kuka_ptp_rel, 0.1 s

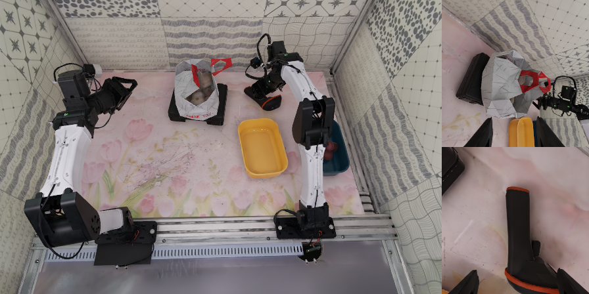R joints 9 134 127 -61 -6 -26, 534 -203 101, 33 17 -93, 56 -82 5, 77. L joints 9 72 65 -22 36 -44, 380 262 300, 79 -49 -38, 4 -57 82, 44. Camera -188 4 925, 49 -3 -87, -3 -100 1

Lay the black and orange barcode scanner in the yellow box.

R: PTP_REL {A1 0.04, A2 1.70, A3 0.14, A4 1.56, A5 -0.10, A6 -0.47}
R: GRIP(77.5)
L: GRIP(45.5)
